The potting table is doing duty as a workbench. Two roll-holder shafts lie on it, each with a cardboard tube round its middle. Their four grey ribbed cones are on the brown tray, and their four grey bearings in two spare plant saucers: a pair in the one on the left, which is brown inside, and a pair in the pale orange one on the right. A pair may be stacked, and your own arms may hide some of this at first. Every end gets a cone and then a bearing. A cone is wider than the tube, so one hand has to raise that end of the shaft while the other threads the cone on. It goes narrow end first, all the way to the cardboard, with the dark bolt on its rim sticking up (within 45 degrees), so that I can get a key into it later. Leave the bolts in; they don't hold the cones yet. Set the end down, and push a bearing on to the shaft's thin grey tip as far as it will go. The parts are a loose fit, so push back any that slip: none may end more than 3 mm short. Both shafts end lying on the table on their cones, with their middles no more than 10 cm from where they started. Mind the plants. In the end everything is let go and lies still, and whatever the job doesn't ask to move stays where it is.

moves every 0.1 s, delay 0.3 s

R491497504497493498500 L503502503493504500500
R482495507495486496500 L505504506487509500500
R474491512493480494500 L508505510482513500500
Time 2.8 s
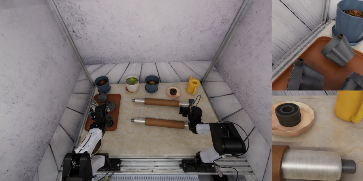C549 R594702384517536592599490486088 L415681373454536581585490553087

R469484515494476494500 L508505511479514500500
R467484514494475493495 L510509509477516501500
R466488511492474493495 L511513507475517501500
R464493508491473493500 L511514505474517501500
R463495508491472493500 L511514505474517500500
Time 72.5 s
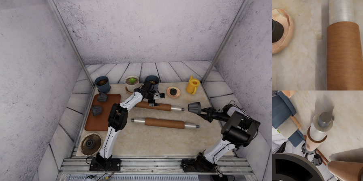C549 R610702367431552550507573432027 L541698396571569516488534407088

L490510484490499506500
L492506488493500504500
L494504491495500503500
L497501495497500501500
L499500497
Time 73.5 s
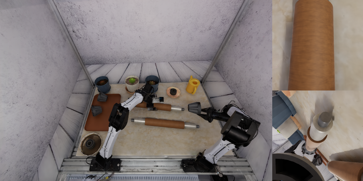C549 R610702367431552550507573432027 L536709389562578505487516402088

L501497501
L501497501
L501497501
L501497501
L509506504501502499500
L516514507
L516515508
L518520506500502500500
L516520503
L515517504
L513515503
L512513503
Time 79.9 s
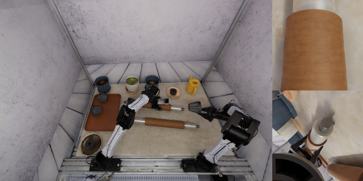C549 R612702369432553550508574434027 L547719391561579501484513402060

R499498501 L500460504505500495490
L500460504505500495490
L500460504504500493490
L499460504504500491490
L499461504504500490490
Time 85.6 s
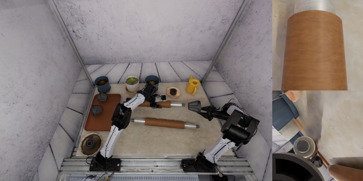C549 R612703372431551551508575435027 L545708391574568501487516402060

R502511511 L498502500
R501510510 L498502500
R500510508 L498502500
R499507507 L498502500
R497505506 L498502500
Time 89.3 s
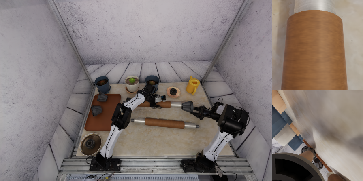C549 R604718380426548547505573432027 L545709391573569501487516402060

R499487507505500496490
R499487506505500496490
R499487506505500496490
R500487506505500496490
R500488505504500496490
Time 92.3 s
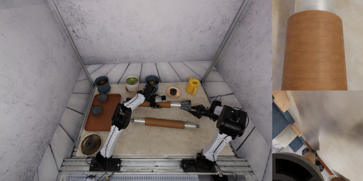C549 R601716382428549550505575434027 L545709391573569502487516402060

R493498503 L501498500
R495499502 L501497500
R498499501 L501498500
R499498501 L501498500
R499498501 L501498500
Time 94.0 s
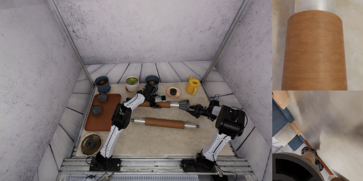C549 R598716383428548549506576435027 L545709391573569502487516402060

R489502505
R496501504 L501499502
R501503503501501499514 L501499502
R502506502501501499513 L501499502
R503508501501501499512
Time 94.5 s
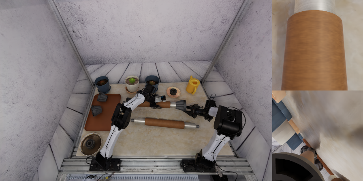C549 R592716383427548548506575435027 L545709391573568501487515402060

R502510501
R507510500
R513511499
R517512498
R521512497
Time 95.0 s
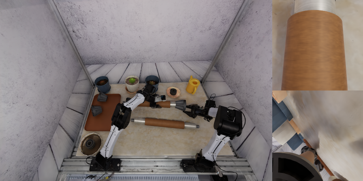C549 R591716383427548549506576436039 L545709392573568502488515402060

R519508500497501499508
R514504502496500499508
R506503501493500500515 L501499503
R503500500492500501511 L501497506
R501495501492501501517 L500497507
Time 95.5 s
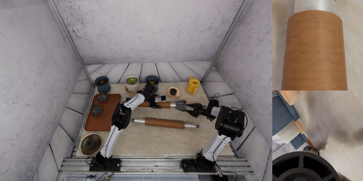C549 R596713385428545552507580440044 L545709390572569500486514402060

R501491502493501500511 L500497507
R502495501493501500506 L500497506
R502502500493501500500 L501497505
R501511497492501500500 L502497504
R500515496491501500500 L501498503
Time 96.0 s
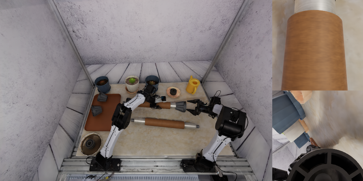C549 R598706387427545552507580441067 L545710390572569500486514402060

R501515497492501500500 L501498502
R501514497492501500500
R501514498493501499500
R502514499495501499500
R502513500496501499500
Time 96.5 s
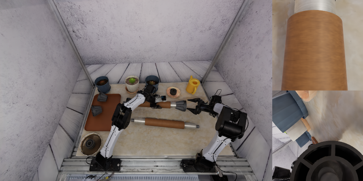C549 R598704387427545551506579439067 L545709391573569501487515402060

R501511500497501499500
R501507500
R501503500
hold
hold
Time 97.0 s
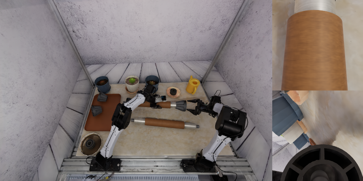C549 R598707386428548550506576436067 L545709391573569501487515402060

hold
R496502497
R493503494
R489504494
R488501495
R487496500
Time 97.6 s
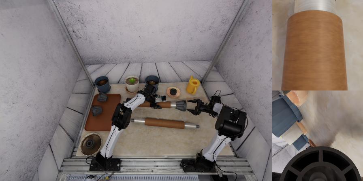C549 R598708386428548550506576435067 L545709391573569501487515402060

R487494502503500499500
R482493502503500499500
R478492501 L501498499
R480492499 L501498499
R479492498 L502498498
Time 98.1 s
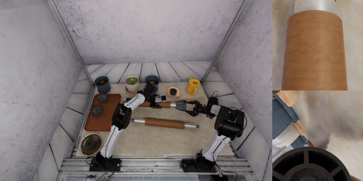C549 R595712386428549550505575434067 L545709391572569502488516402060

R481493498 L503497498
R482493498 L503497498
R486492498 L503497498
R487492498 L503497498
R488492498 L502497498
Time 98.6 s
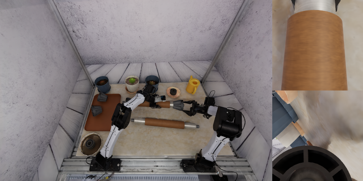C549 R589712387429549550505575434067 L544710392572569502488516402060

R487493498 L502498498
R485493498 L502498498
R488493498 L502498498
R491492497 L501499498
R494492496 L501499499
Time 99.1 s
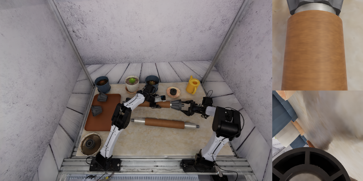C549 R586712387428549550505575434067 L544710392572569502488516402060

R494492496 L501499498
R494492496 L501499498
R494492496 L501499499
R495492497 L501499499
R496494498
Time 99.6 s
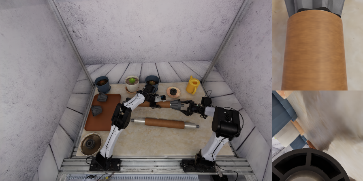C549 R585712388429549550505575434067 L544709392572569502488516402060

R498496499
R498497499
R499497499
R499497500
R499497500
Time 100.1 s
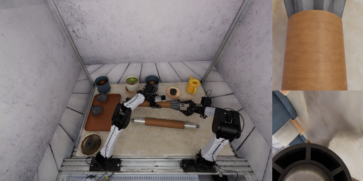C549 R584711387429549550506575435067 L544709392573569502488516402060

R499497500
R499498500
R499498500
R499498500
R499498500
R499498500
R499498500
R506497499501501501500
R512497497501503501500
R519497497501505500500
R526500497500508499500
R528494498501509497500 L500502500
R529489498502510496500 L499504501500500502490
R525478499506509494500 L499508503500499504490
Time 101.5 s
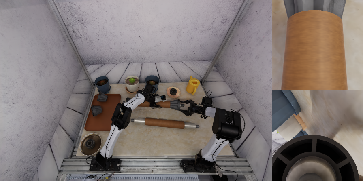C549 R584708386427546551505577437067 L545709392573569502488516402060

R522470499508508493500 L499512505501499506490
R515467499510506492500 L497518505501498508490
R511467499511504491500 L494524505500497510490
R509480500508504492500 L489526506499496511490
R505492499507500490500 L486529509499495512490
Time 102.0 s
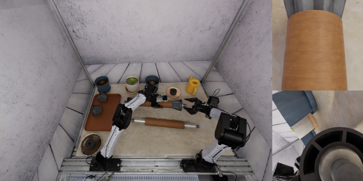C549 R590696385430541559504584446067 L548707390574567501485517403060

R501501498508496488500 L486530511500494513490
R497506496509492486507 L485528511501494513490
R494506496511489484507 L485527510501495512490
R491505496513487483507 L483524509501495511524
R490508495513486482500 L483522510500495510524
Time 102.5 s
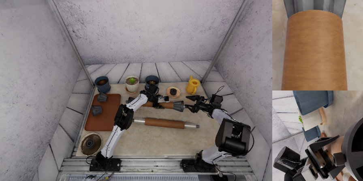C549 R588686383429537561513591461069 L551709389573569499483517403060

R490512494512486482505 L483522510500494510522
R490515493512486482500 L470548503493491518500
R497517496507491486505 L464575497486489524500
R503518500502497490500 L464583494484489526500
R508517503498501494500 L467574496486490524500
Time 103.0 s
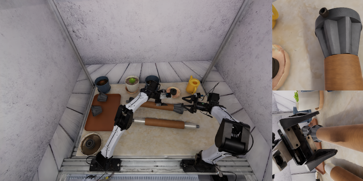C549 R580683380423537552535593485079 L556695393581558505482532407083

R503518502500497491500 L469556498489491521500
R497519499504492487500 L472537498492492517500
R492520497507488484500 L473509495496493512500
R490522494509486482500 L476486494499494509500
R492525494508487481500 L477465493502495506500
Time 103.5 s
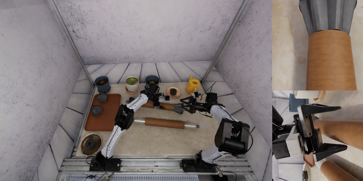C549 R577683378421539548543590499082 L552708392574568502482522404083

R493527494508487481500 L480440496506495502500
R499526497504491483500 L482441497506495501500
R499526496505491482500 L478448500504492502500
R497527495506490481500 L472461501500489504500
R494528494508487480500 L462478507493483505500
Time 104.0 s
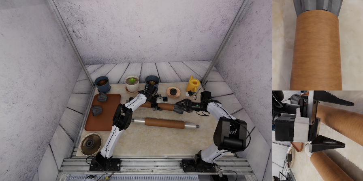C549 R568683375417542537552582524082 L546706389571571502484518403083

R493528494509486479500 L455486513489477506500
R494528494510485478500 L450490519487473505500
R495530494509486478500 L450491520486472505500
R495530494509486477500 L452490519486472505500
R496530494510486477500 L454487518486472504500
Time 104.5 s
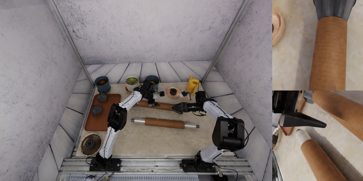C549 R561686371417548529556568547082 L538696393572569509497516401083

R496529495510486477500 L453487515486471504500
R497528495511486477500 L452487513485471504500
R497528495511486477500 L451488511485471504500
R497528495512486477500 L451489510486471503500
R497527495513486477500 L450489508486471503505
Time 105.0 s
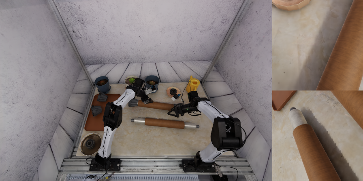C549 R553689367421557521553549569082 L524697402568571517524500403083

R498527496513486477500 L450489507486471503505
R499528496514486477500 L451487507487470502500
R500529496514487477500 L450488505487470502500
R500530496515487477500 L450489503486470502500
R500530497515487477500 L450488504487471501500
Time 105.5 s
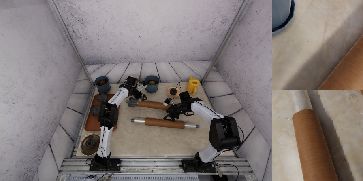C549 R542694361428568512539525589082 L506698410562574525555482418087

R500529498515487477500 L450489502487470501500
R501528499516488477500 L449490500487470501500
R507523503512494481500 L449489499487470501500
R513518507508499485500 L450488499487471501500
R518513511505504489500 L449489498487470501500
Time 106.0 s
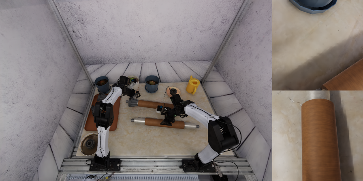C549 R534701355437577509517502598082 L489698415556576532576468443087

R518512510503505490500 L449490496487470501500
R517511508501506491500 L450489495487470501500
R517511507501506491500 L450488494487470501500
R515510506500505492500 L450488493487470501500
R513509505500505494500 L450488492487470501500
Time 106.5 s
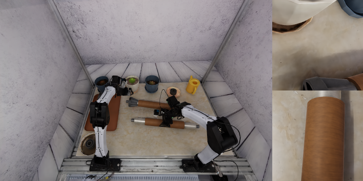C549 R532703354442581511509493599082 L472699419549578538587457476087

R508506503500503496500 L450486492488470501500
R504504501499502497500 L450484493488470501500
R501502500 L450483493489470501500
L451483492489470501500
L451488488488470500500
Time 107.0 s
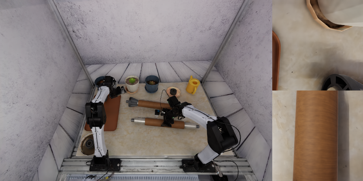C549 R535706355448584514512491599082 L457701419542582540587452508087

L452491486487470500500
L452492484488470500500
L452491484488470500500
L453492482488470500500
L453491480488469500500
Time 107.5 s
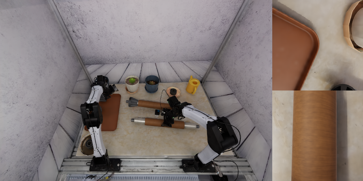C549 R536706356449585515513490599082 L438699419532584543574449543087

L456491480489471500500
L460490480489474501500
R499499502 L466489482491477501500
R499499501 L476489484492483503500
R499499501 L480492484492486503500
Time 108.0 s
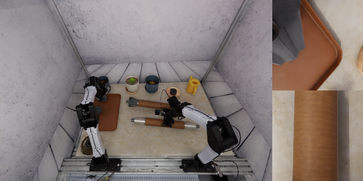C549 R536706355450585514513491599082 L422700416524587543552451569087

L482492484492487504500
L480492485493488504500
L479493484493488504500
L480494484492488504500
L481494485492489504500
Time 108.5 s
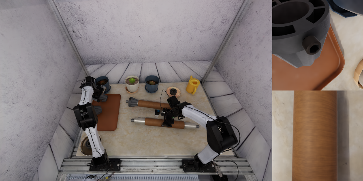C549 R536706356450585514513491599082 L415699414521588544539452579087

L482494485492489504500
L484498485492491504500
L487501484492492504500
L490502485492494505500
L491502486492495505500
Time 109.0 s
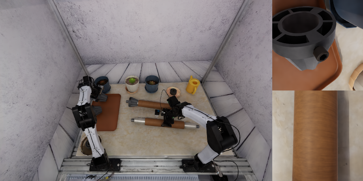C549 R536706356449585514513491599082 L411697413518588544531452582087

L492502486492496505500
L492501486492496505500
L493501487493496505500
L494502490495497504500
L497502493496498502500
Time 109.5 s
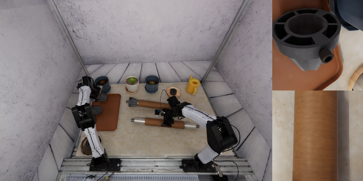C549 R536706356449585514513491599082 L410697412517589543528454584087

L499501496
hold
hold
L501498502
L501498502
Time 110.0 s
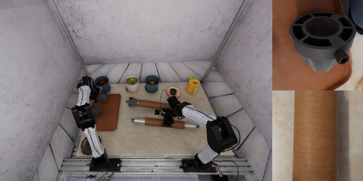C549 R536706356449585514513491599082 L408698409513592538527460587087

L501498502
L500498501
L500499501
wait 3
R492512501 L503511509
R485524502 L506524517
R486526502 L506526517
R486530499 L506534517
R488527500 L507533515
R490524502 L505527513
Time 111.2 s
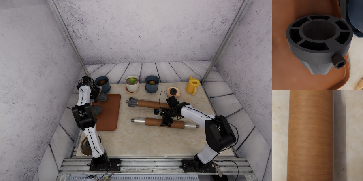C549 R533709357448584515512490599082 L408699411512591540527459587087

R493521500 L504526511
R497516500 L504526508
R499513500 L503526506
R500513498 L503524504
R501512497499502498500 L503521502
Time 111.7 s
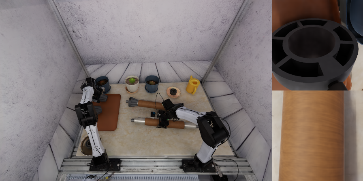C549 R528716357447584514512491599082 L409707416513591540527458587087

R503511496499502497500 L503521501
R504510496499502497500 L504522500
R504510495498501497500 L504521499497500500500
R504510495498501497500 L504522499497500500500
R503508496498501497500 L503524499496500500500
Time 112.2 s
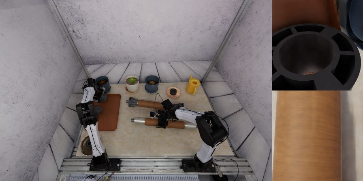C549 R527717358446583515513490599082 L410710419513590542527457586087

R502505497 L503522499496500500500
R501502499 L503521499497500500500
L503520499497500500500
L503520499497500500500
L503520499497501500500
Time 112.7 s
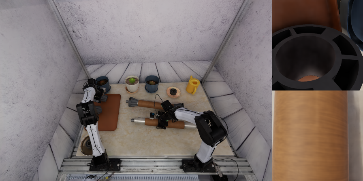C549 R528720357449585515513491599082 L410712419512590542526457586087

L503521499497501500500
L503520499497501500500
L503519499497501500500
L503514500
L502501502
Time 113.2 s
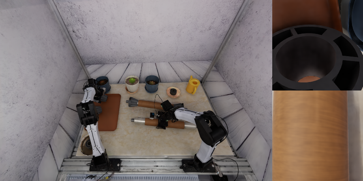C549 R528720357449585515514491599082 L410713419512590541526457587087

L501492502
L501492501
L501492501
L501492501
L501493501
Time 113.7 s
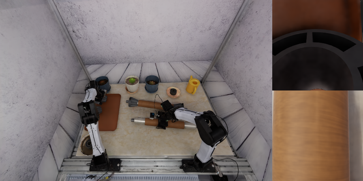C549 R528720357449585514514491599082 L410719419512592538526460588087

L501493501
L501493501
L501493501
L501493501
R500500500501500500460 L501493501501500500476
R500500500501500500460 L500493501501500500476
R500500500501500500460 L500494501501500500483
R501500502501500500460 L500494501502500500483
R501500502501500500460 L500494501502500500483
R500500502501500500460 L500494501
L500494501
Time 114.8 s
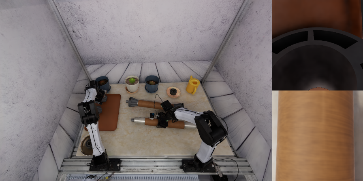C549 R528720357449585514513492599060 L410719418512592538527461588081

L500494501
L500494501
L500495501
L499495501
L500495501
L499495501
L499495502
L498495502
L497495502
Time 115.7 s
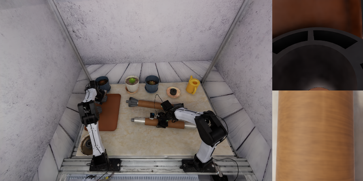C549 R528720357449585514513492599060 L411719418513592538527460588081

L497495502
L497496502
L497497502
L497499502
L497499501
L497499502
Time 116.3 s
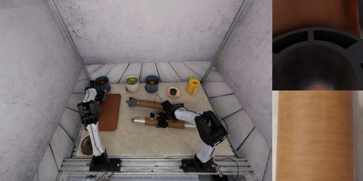C549 R528720357449585514513492599060 L411718418513591538527460587081

L498499501
L498499502
L498499502
L499499501
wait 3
R500496501 L500487501502500501490
R500492501 L499476501505500501490
R500488501 L499464501507500502490
R500485500 L500457501508500502490
R500481500 L501459500508500502490
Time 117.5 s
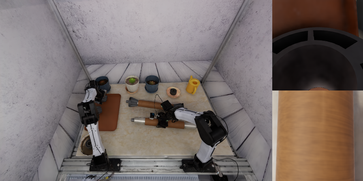C549 R528720357449585514513492599060 L411717419512591539527459587081

R500478500 L501465498507500502490
R501477501 L503472495504500501490
R501476501 L505477492502499500490
R499476501 L515489480496499498490
R497477500 L524499470491498497490
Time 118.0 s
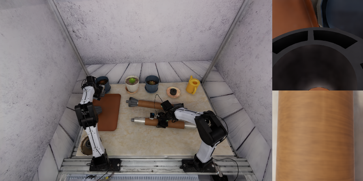C549 R528720357449585514513492599060 L410699420509586550528449581081

R497476501 L527506468489499496490
R494476502502500503490 L530514464486498495490
R490476502502500504490 L529518463485498495490
R487476502502500504490 L529521458483497495490
R487476502502500504490 L522519466485497496490
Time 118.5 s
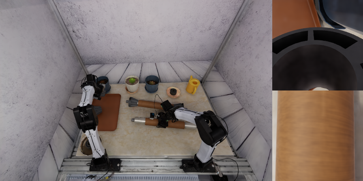C549 R528720357450586513514492599060 L416692414510587549527450582081

R485476503502500505490 L523517466485497496490
R483476503502500506490 L524517464485496496490
R480476503502500507490 L528519456482496496490
R481476503502500507490 L523518462484497496490
R480476504502500508490 L524518461483497496490
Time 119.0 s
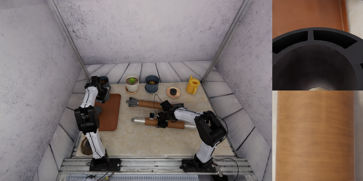C549 R528720357451586514514492599060 L426694403513592538524460588081

R480476506502500508490 L524519459483496496490
R478476507502500509490 L528521452480496495490
R479476507502499509490 L523519458482497496490
R477476507502499509490 L524518458481497496490
R474476507502499510490 L525519456481496495490
